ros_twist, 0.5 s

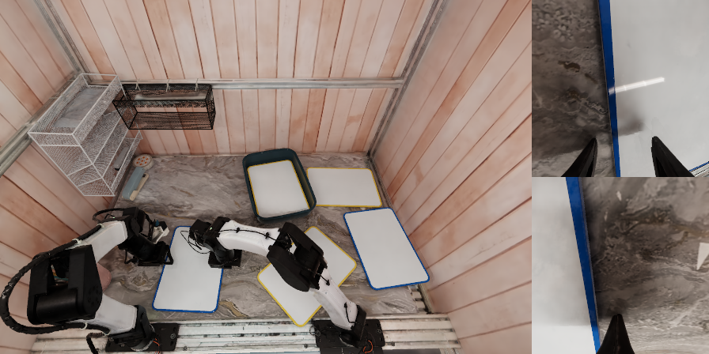R 209 68 13, 0 1 -100, -7 -100 -1, 0. L 219 291 23, -4 -30 -95, -7 -95 31, 51. Camera -114 -60 881, 64 -1 -77, -2 -100 0

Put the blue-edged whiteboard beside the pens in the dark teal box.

right_twist: {linear: {x: 0.002, y: 0.000, z: 0.000}, angular: {x: 0.00, y: 0.00, z: 0.00}}
right_gripper: {position: 0.000}
left_twist: {linear: {x: -0.001, y: -0.001, z: 0.000}, angular: {x: 0.00, y: 0.00, z: 0.00}}
left_gripper: {position: 0.050}
